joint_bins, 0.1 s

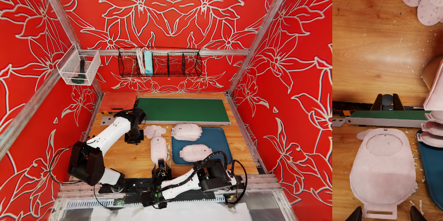R joints 100 123 77 -55 64 103, 88 67 56, 89 8 -44, 9 -100 -1, 58. L joints -24 81 62 -71 0 -29, 210 210 111, -1 0 -100, 9 -100 0, 16. Camera -150 61 856, 63 -4 -78, -3 -100 2

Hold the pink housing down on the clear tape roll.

128 131 133 121 127 134 130 128 128 128 128 128 128 31
